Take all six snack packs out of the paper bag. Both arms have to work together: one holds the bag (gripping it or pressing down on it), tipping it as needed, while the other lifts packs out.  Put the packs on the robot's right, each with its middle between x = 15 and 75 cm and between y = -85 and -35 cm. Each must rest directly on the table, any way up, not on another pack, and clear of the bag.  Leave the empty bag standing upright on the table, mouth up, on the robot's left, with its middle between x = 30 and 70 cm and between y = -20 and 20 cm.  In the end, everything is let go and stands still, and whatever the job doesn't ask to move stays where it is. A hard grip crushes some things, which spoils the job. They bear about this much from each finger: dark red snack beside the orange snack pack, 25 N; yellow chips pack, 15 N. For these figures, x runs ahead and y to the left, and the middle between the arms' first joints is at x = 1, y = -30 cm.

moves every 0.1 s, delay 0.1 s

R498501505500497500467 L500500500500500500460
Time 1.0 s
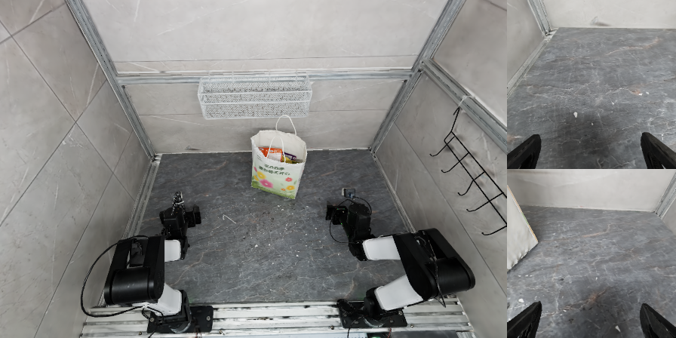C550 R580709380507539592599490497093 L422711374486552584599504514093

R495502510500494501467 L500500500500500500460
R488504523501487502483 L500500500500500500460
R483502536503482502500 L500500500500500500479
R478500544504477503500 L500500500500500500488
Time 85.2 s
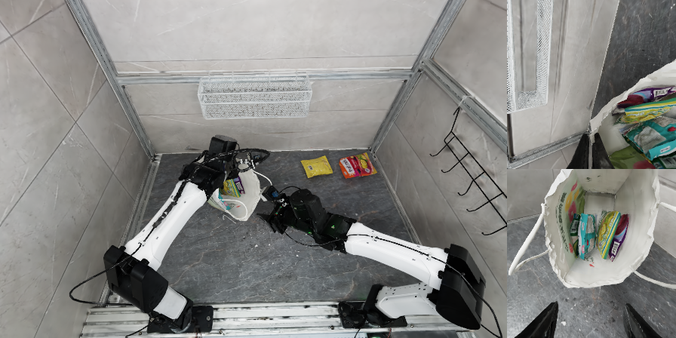C550 R500673351433546558558484580062 L474650387503562579521577439003

R495488503503502505500
R498488502503502504500
R499488502503502504500
R499488502503502504500
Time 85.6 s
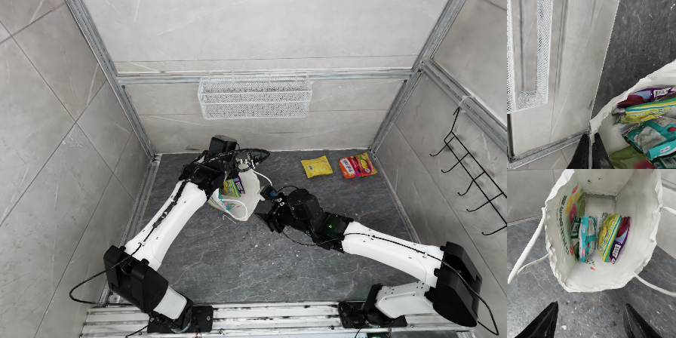C550 R499673351432545558558484580062 L474650387503562579521577439003

R499488502503502504500
R499489501503502503500
R500492500502501502500
R501494500
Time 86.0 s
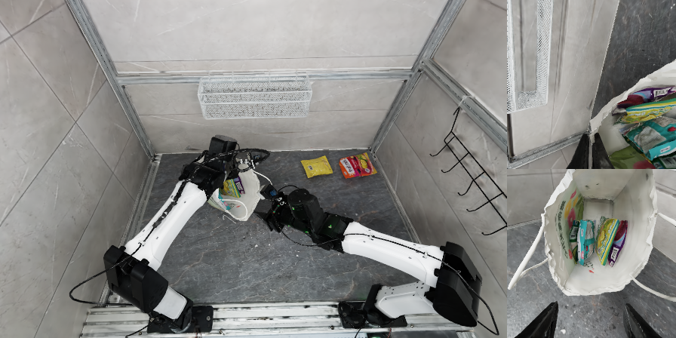C550 R499671352432543560559484579062 L474650387503562579521577439003

R501495500
R501495499
R501496499
R501496499
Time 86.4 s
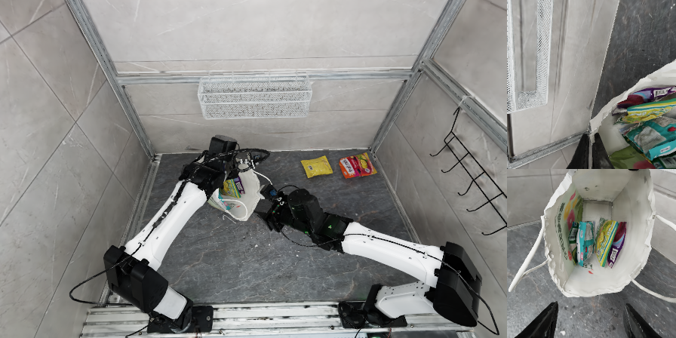C550 R499671352432542560560484579062 L474650387503562579521577439003

R501497499
hold
hold
hold
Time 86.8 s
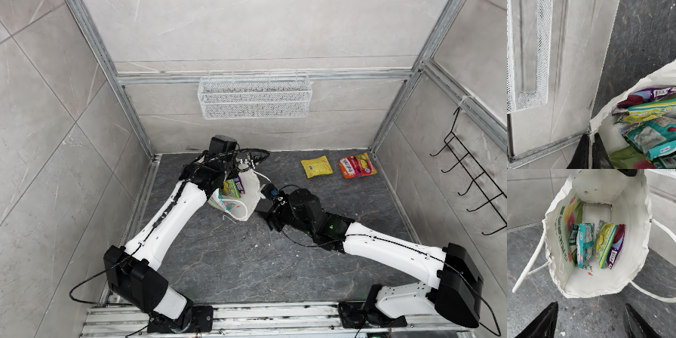C550 R499669352432541560560484578062 L474650387503562579521577439003

hold
hold
hold
hold
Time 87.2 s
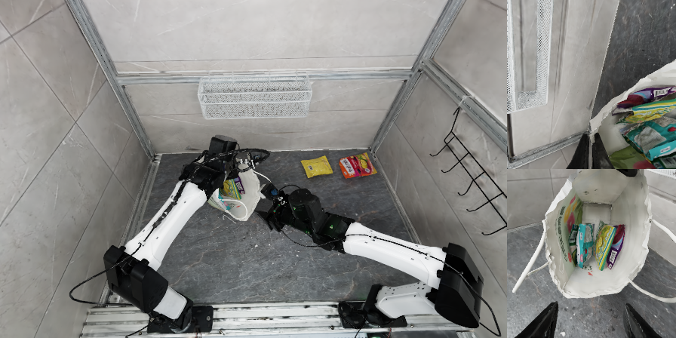C550 R499669352432541560560484578062 L474650387503562579521577439003

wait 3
R497504504501503500474
R493507509502505501474
R485515519503511501486
R479523529504516501500
